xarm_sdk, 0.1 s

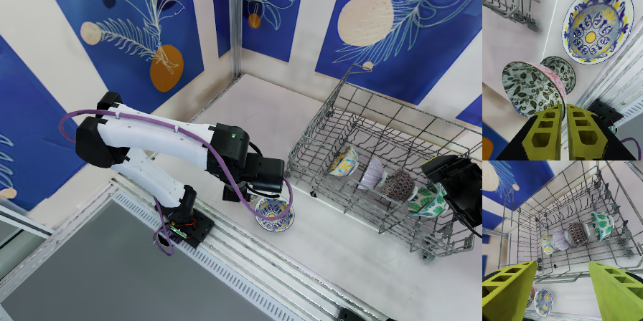R 299 -226 293, 71 19 -68, -22 -86 -46, 70. L 122 165 160, 33 10 -94, -85 -40 -34, 4. Camera -129 6 708, 49 31 -82, 54 -84 0
right.set_servo_cartesian([298.7, -226.0, 293.5, -146.0, -34.5, -35.0])
right.set_gripper_position(642)
left.set_servo_cartesian([121.8, 165.3, 160.4, -160.3, -2.7, -66.0])
left.set_gripper_position(36)

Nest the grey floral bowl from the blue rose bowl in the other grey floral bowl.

right.set_servo_cartesian([298.7, -225.8, 293.6, -146.0, -34.5, -35.0])
right.set_gripper_position(646)
left.set_servo_cartesian([122.4, 168.3, 156.3, -157.7, -0.6, -65.5])
left.set_gripper_position(0)
